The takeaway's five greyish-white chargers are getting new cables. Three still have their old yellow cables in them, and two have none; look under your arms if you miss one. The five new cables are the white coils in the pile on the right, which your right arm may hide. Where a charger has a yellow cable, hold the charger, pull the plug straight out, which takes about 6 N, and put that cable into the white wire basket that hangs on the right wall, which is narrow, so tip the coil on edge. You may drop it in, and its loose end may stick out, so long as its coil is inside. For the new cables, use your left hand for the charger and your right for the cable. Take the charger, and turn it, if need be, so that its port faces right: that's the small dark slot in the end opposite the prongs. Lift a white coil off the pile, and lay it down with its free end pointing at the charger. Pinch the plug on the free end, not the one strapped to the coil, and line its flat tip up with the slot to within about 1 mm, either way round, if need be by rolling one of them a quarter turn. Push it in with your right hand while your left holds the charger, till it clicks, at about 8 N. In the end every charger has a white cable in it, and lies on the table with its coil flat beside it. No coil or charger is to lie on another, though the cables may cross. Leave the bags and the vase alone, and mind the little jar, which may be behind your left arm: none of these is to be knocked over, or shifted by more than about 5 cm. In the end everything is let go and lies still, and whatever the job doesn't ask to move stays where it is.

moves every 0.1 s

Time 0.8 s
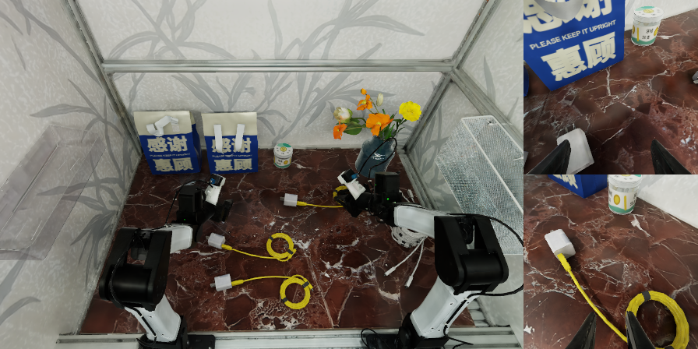C551 R563698388443558558568494573028 L471697385543548577586503450073

R432514492488442495500 L594505506494562502500
R436517488489445495500 L592507502494562502500
R452522480489460497500 L589510497494562503500
R467526475490474499500 L586513493493562503500
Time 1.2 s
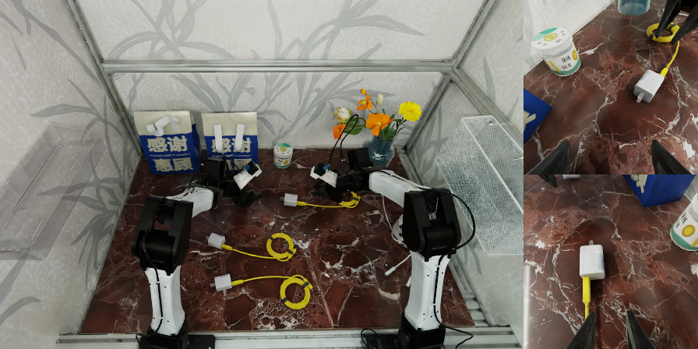C551 R545702393428565524526494596028 L500698394576552539542506410073

R483521472490486500500 L578516489492558504500
R491511481493492501500 L569519483491554504500
R494503489496495502500 L544526473489539503500
R494501492497496503500 L522530466487526502500
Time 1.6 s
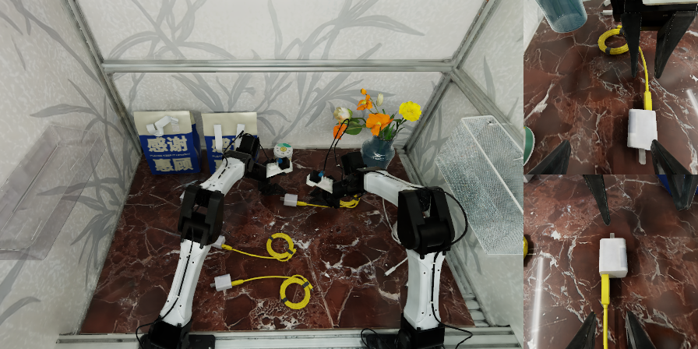C551 R543706389428567516520498598028 L523702398583556501495509401073

R494500493497496503500 L505524464486515501500
R494500493497497503500 L497511476489508500500
R495500494497497503500 L498500485493504498500
R496501496498498502500 L500496491495503497500
